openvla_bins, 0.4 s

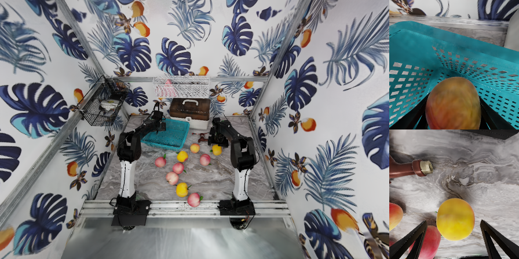R 163 124 963, 0 62 78, 99 11 -9, 93. L -292 -12 1086, -15 10 98, 98 -7 16, 67. Camera 895, 0 -63 -78

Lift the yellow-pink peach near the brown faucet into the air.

130 147 137 118 129 127 246 127 139 141 124 128 129 88
